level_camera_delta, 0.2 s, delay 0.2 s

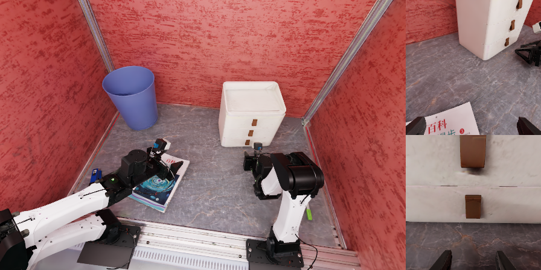R 257 776 506, -4 34 94, 100 0 5, 41. L -107 636 392, 61 38 69, 76 -5 -65, 87. Camera 821, 2 78 62, 100 -2 0

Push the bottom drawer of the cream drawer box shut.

done
